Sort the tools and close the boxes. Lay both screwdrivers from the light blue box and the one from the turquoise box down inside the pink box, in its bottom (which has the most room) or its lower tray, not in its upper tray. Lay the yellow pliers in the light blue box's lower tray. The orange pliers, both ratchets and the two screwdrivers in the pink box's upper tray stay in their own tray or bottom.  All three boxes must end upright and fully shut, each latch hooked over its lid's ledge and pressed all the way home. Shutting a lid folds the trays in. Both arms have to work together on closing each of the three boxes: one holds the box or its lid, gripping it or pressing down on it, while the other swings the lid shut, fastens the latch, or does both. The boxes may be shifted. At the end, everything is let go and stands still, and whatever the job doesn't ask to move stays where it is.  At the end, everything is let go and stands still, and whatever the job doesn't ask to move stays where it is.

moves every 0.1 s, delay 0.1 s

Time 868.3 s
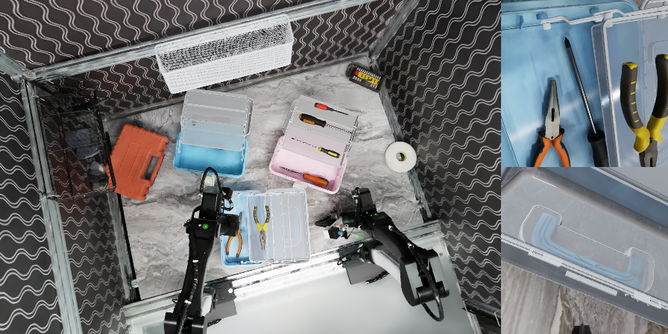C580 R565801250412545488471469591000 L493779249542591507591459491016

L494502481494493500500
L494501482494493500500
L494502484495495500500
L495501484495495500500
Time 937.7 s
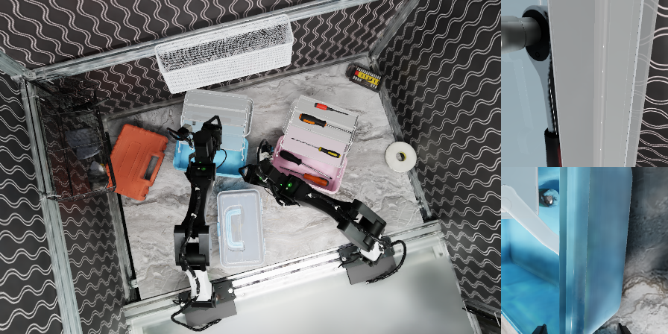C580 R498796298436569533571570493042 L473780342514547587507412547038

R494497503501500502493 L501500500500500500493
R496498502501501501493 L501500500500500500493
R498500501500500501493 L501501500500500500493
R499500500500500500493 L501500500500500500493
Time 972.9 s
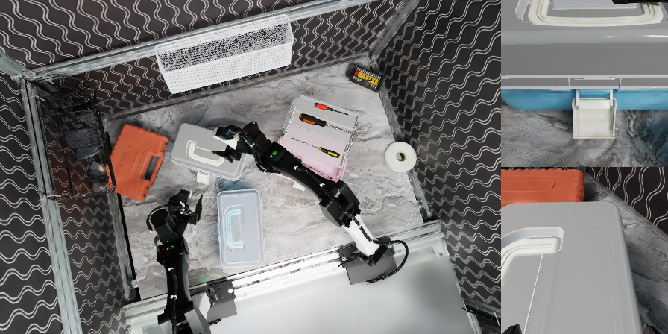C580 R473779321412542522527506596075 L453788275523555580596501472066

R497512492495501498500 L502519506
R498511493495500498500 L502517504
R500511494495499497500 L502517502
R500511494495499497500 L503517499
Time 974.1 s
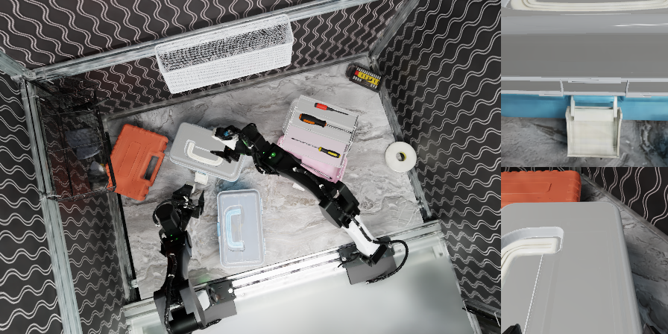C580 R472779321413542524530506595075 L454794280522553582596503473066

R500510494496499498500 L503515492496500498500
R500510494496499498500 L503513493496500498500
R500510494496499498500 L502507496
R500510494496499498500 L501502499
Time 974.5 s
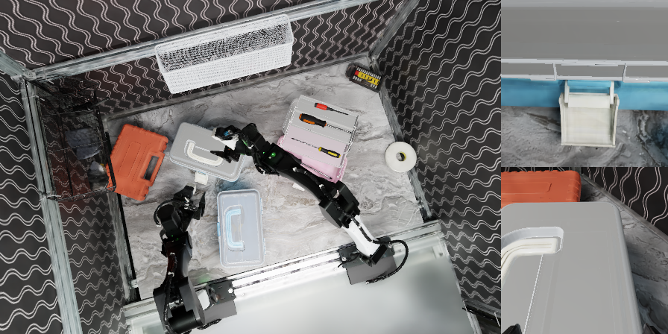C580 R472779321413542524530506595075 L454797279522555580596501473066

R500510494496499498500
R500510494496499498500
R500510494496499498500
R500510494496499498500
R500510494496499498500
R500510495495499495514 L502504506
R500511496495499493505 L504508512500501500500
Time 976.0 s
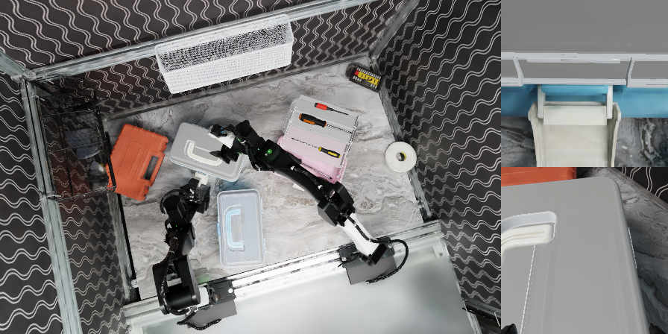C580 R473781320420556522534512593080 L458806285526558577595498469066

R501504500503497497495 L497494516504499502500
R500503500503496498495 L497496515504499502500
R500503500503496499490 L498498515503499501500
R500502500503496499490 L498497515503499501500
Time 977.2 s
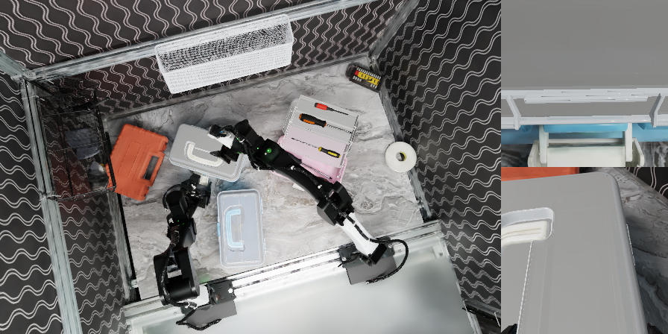C580 R473781320420557520532511594077 L458806290526556579595499469066

R501502502 L499498502
R501502502
R501502502
R501502502
R501502502
R501502502 L501500498500498500500
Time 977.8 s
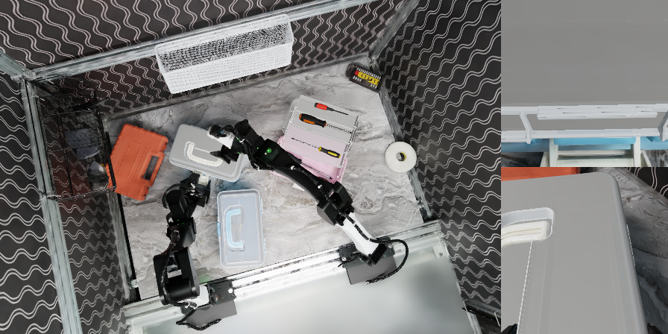C580 R472781320420557520532511594077 L458805291525555579595500470066

R501502502 L503499496500496500500
R501502502 L503500495500496500500
R501502502 L502501494
R501502502 L499499495500498500495
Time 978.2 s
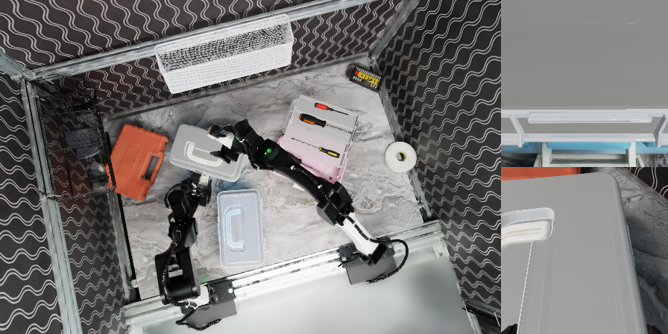C580 R472781320420557520531511594077 L459806291523556580596500472066

R501502502 L499498496500499500495
R501502502 L500498495500500500495
R501502502 L500498495500500500495
R501502502 L500498496500500500495
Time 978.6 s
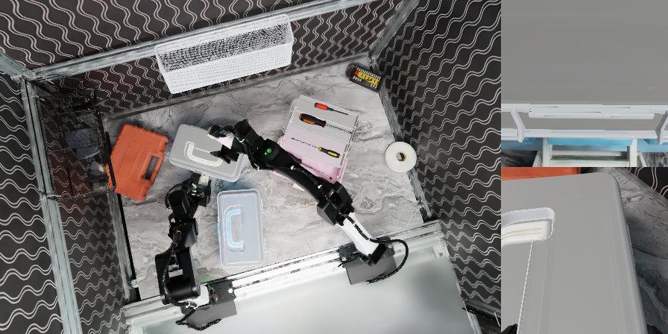C580 R472781320420557520531510594077 L459806290522556580596500473059

R501502502 L501497498500500500495
R501502502 L501497499500500500495
R501502502 L500499499500500500495
R501502502 L500501498499500500495
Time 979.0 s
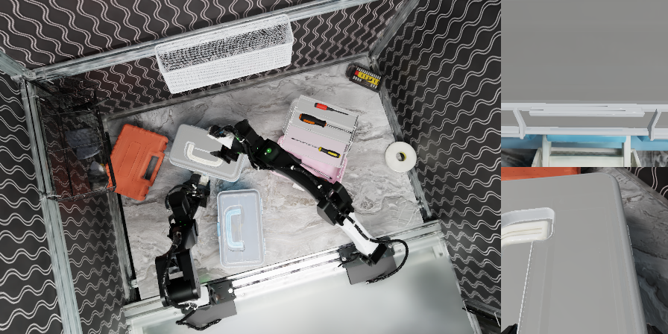C580 R472781320420557520531510594077 L459805290522555580596500473054

R501502502 L500503498499500500495
R501502502 L500502499499500500495
R501502502 L500502499499500500495
R501503502 L501502499499500500495
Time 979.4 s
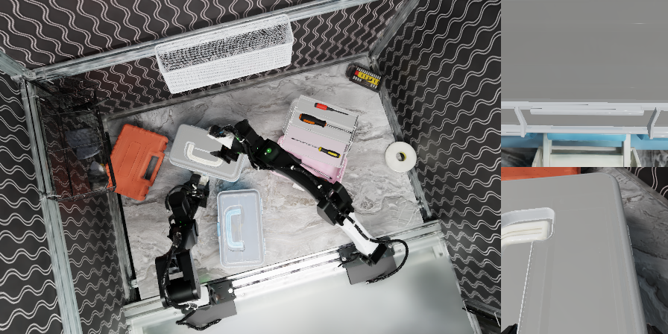C580 R472781320420557520531510594077 L459805290522555580596501473048

R501502502 L501502499499500500495
R501502502 L501501499499500500495
R501502502 L500502499499500500509
R501502502 L498498494497500500500
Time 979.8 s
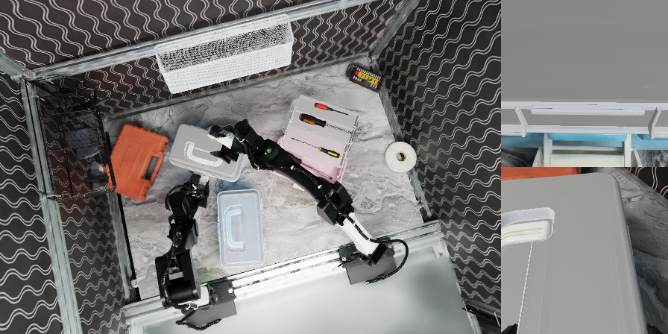C580 R472781320420557520531510594077 L459805290522555580596501473047

R501502502 L497495490495500501500
R501502502 L497489487493500502500
R501502502 L497486486492501502500
R501502503 L498482490492501502500
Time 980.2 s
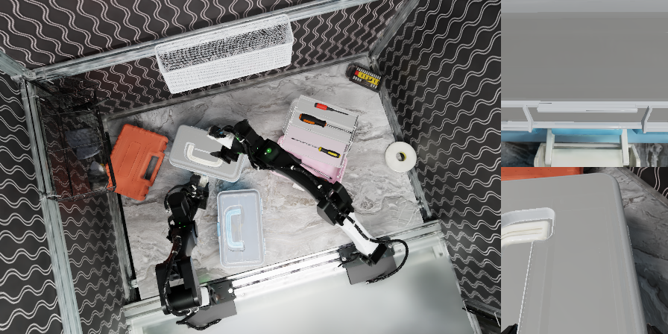C580 R472781319420557519530510595077 L459802287521559578597500474047

R502502503 L498478495492501502500
R502502504 L499477499492501502500
R502502504 L499475502492501503500
R502503504 L500474505493501503500
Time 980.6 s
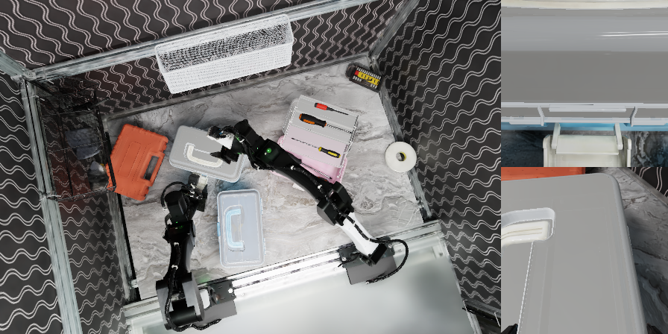C580 R472781319420557519529510595077 L458797285520566572597499474047

R502503503 L500473508494501504500
R502503503 L500473510494501504500
R502503503 L501473513495501504500
R502503503 L502474515495502504500
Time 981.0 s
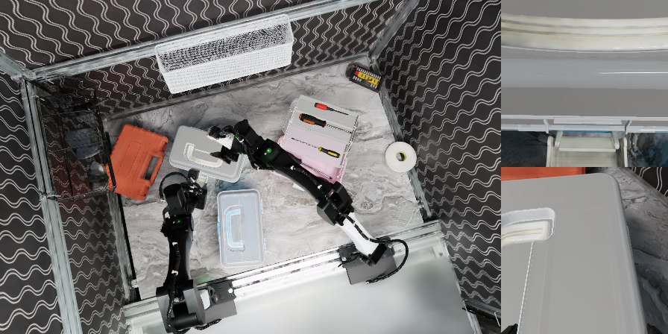C580 R472781319420557519529510595077 L458792285519574565597498475047

R502503503 L502478516495502505500
R502503503 L502483516494502504500
R502503503 L502488516493502504500
R502503503 L502488516495502503500
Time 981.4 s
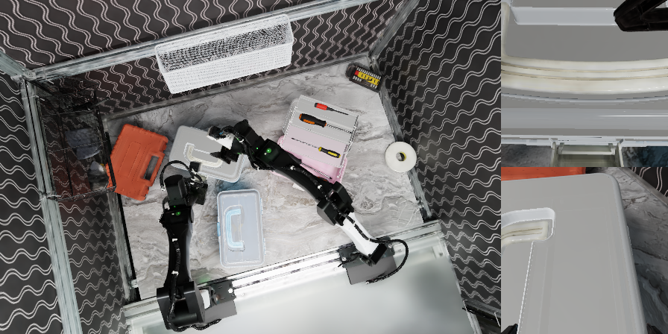C580 R472781319420557519529510595077 L459787288516580558597499475047

R502503503 L502487517497502503500
R502503503 L502488517501502502500
R502503503 L502488517504502501500
R502503503 L502489516506502501514
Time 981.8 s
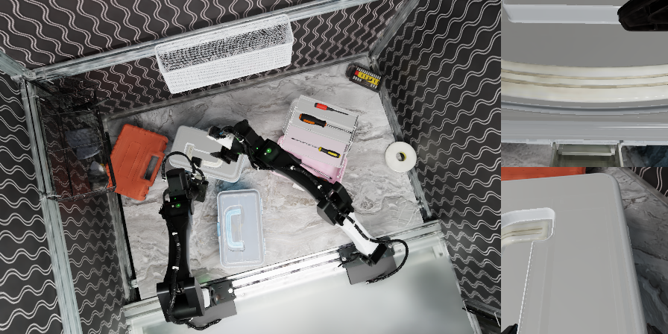C580 R472781319420557519529510595077 L459787288514585550597498475047

R502503503 L502489516506502501513
R502503503 L502490516505502501508
R502503503 L501491514505502501500
R502503503 L500494511504502500500
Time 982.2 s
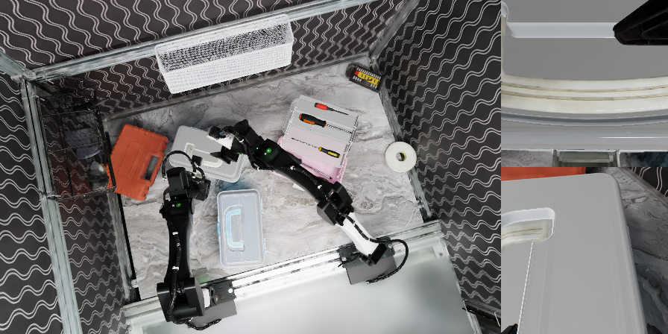C580 R472781319420557519529510595077 L459785290514584553597500475060

R502503503 L500501505
R502503503 L499506497
R502503503 L499508492
R502503503 L498508488
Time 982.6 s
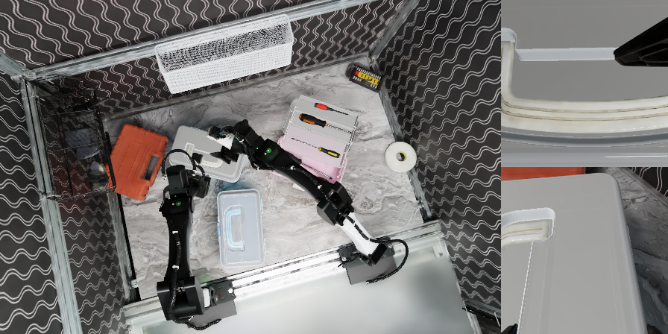C580 R472781319420557519529510595077 L459784292514582555596501473060

R502503503 L497510484
R502503503 L496507483
R502503503 L495502485
R502503503 L496498488
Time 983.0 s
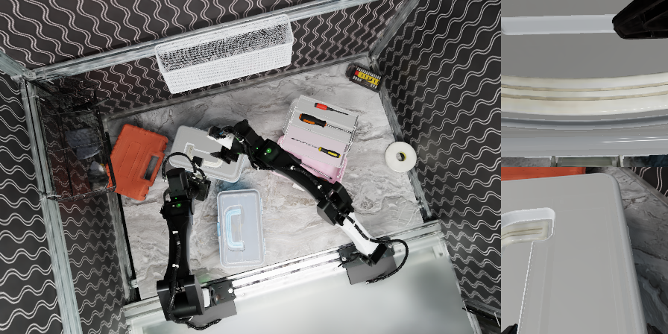C580 R472781319420557519529510595077 L459788289515584553596500472060

R502503503 L496499488
R503503503 L496500488
R502503503 L497501488
R502503503 L498499490
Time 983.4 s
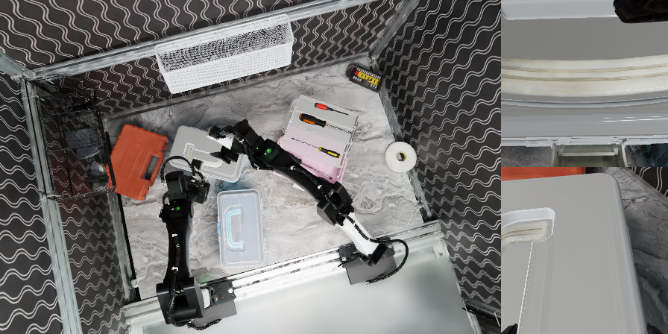C580 R472781319420557519529510595077 L458789287515583553596500472060

R502503503 L498497492
R502503503 L499497493
R502503503 L498497492
R502503503 L498497492
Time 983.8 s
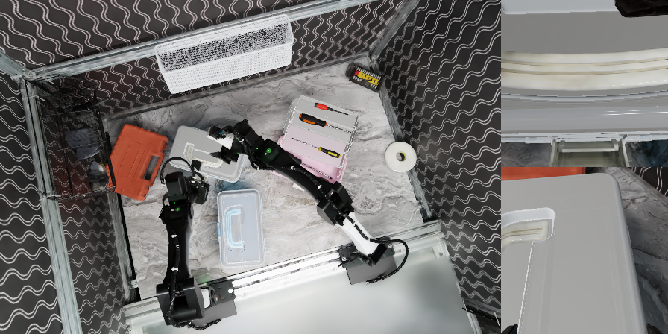C580 R472781319420557519529510595077 L458789287515583554596501472060

R502503503 L499497494
R502503503 L500499496
R502503503 L501502497
R502503503 L500503498
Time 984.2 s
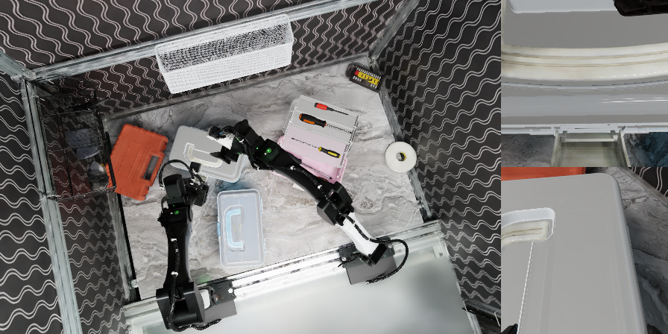C580 R472781319420557519529510595077 L458788286515582555596501473060

R502503503
R502503503
R502503503
R502503503
R502503503 L499503496499499500500
R502503503 L499505492
R502503503 L498506489
R502503503 L498505489500498501500
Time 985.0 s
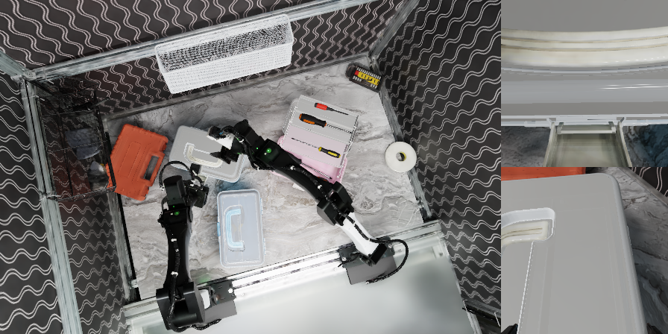C580 R472781319420557519529510595077 L458789283515583553596499473060

R502503503 L498500495502499501495
R502503503 L499498500502499501495
R502503503 L498497503502499501490
R502503503 L498498503502499501490
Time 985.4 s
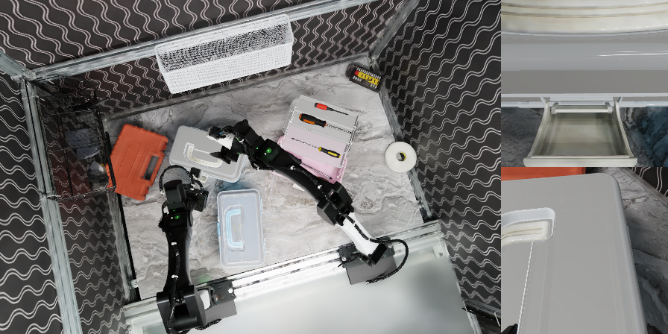C580 R472781319420557519529510595077 L458790281515583553596499473054

R502503503 L498498503501499501490
R502503503 L498499502501499501490
R502503503 L499499501501499501490
R502503503 L499499501501499501490
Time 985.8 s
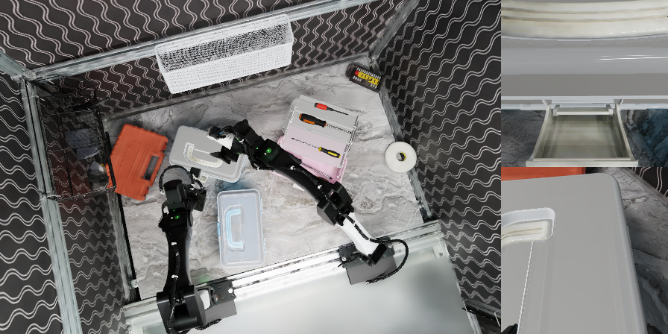C580 R472781319420557519529510595077 L458790281515583554596500473040

R502503503 L499499501500499501490
R502503503 L499500500500499500490
R502503503 L500501500500500500490
R502503503 L500500500500500500491
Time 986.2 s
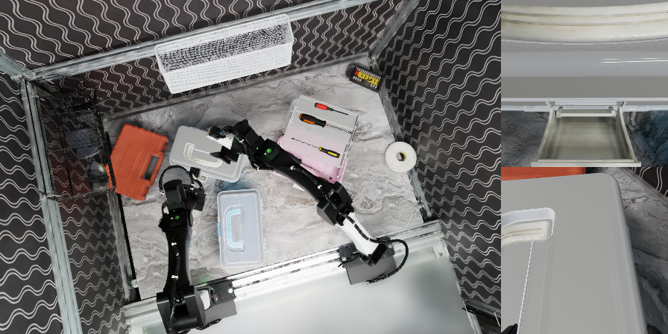C580 R472781319420557519529510595077 L457790282514583554597501474025

R502503503 L500500500500500500495
R502503503
R502503503
R502503503
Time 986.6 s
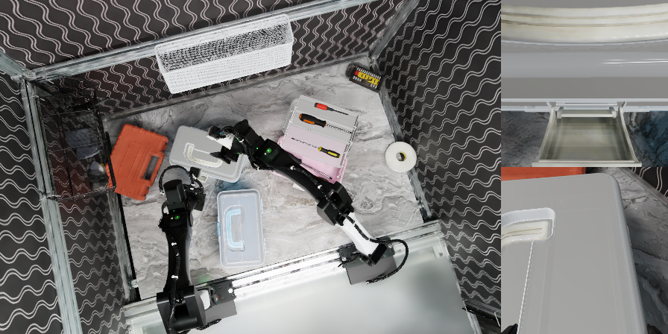C580 R472781319420557519529510595077 L457790282514583554597501474019

R502503503
R502503503 L501499502
R502503503 L502496504
R502503503 L503492508
R502503503 L504488512
R502503503 L504486516
R502503503 L506488518
R502503503 L506496517
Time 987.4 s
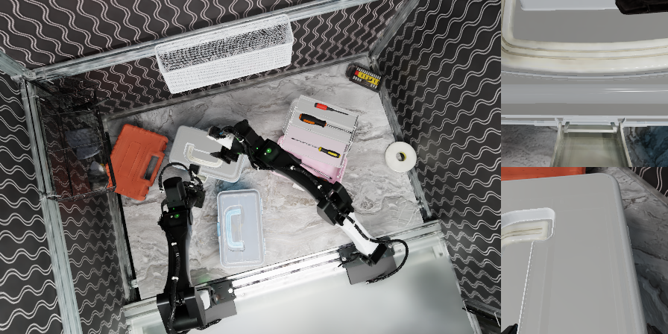C580 R472781319420557519529510595077 L458785286513581557597502475019

R502503503 L506502517496500499500
R503503503 L505504513496500499500
R502503503 L504503509497500500500
R502503503 L503502505
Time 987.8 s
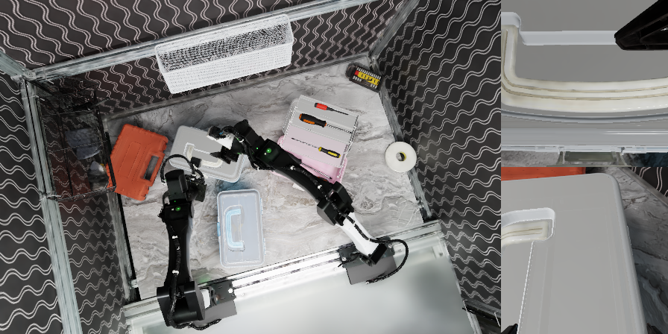C580 R472781319420557519529510595077 L459784290514582556597501475019

R502503503 L503501504
R502503503 L502490503
R502503503 L501480502
R502503503 L502479505
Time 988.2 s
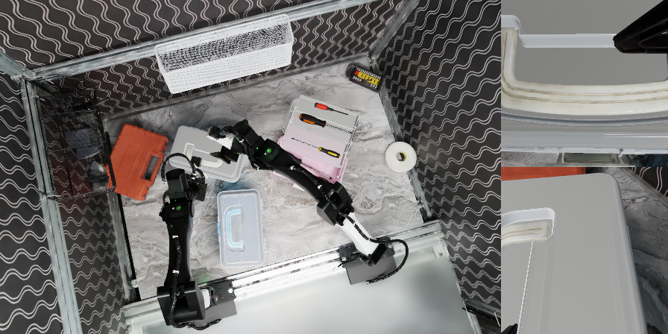C580 R472781319420557519529510595077 L459783290513582556597501475019

R502503503 L503482506
R502503503 L504491506
R502503503 L505499506
R502503503 L504507505
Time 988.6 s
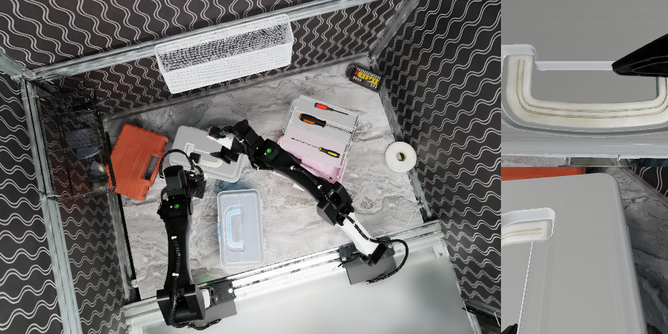C580 R472781319420557519529510595077 L459777292513582556597502475019

R502503503 L503513504497500499500
R502503503 L502519504
R502503503 L502523504
R502503503 L502529504
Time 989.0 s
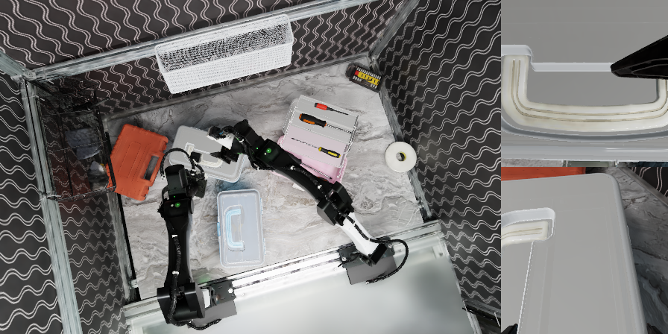C580 R472781319420557519529510595077 L459779292513582556597501475019

R502503503 L503533504
R502503503 L503533505
R502503503 L503536505
R502503503 L503529505
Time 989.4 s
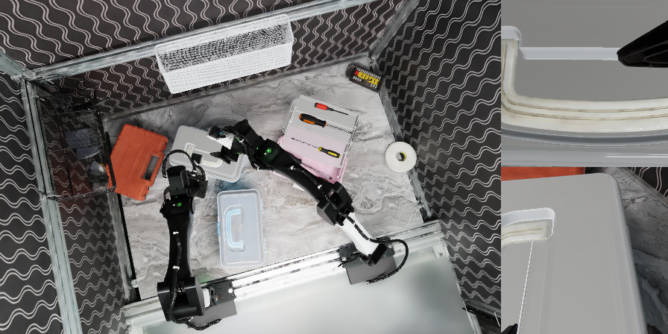C580 R472781319420557519529510595077 L459785292513582555597501475019

R502503503 L503520504
R502503503 L502505503
R502503503 L502498501
R501503499 L500493495
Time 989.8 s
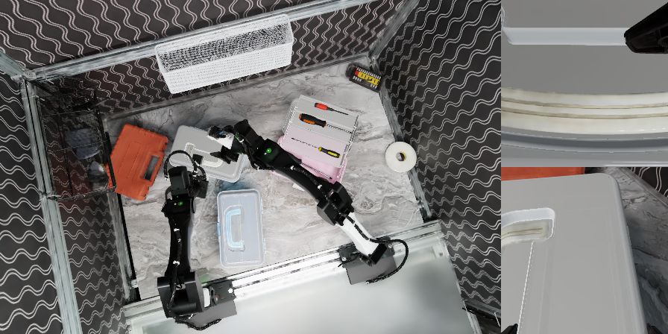C580 R472781319420557519529510595077 L459789292513583555597500476019

R500503495 L499489489
R500503494 L497493481502501500540
R499503492 L496501476503502499540
R499503493 L496513479505502498526
R499503493 L498516490507503498500
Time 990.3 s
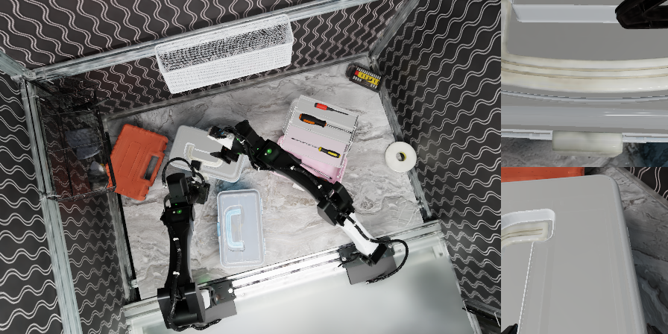C580 R472781319419556520530510595077 L458788284513582556597500477060

R499503493 L501514499509503498500
R499503493 L501507505510503498500
R499503493 L501501509510503498500
R499503493 L501499511510503498500
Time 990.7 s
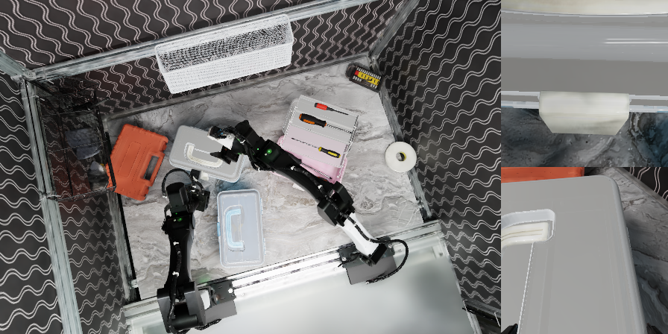C580 R472781319419556520530510595077 L458794282514580558597500477062

R499503493 L502500511510503498500
R499503493 L503504509509503498500
R499503493 L503506508508502498500
R499503493 L502505507506502498500
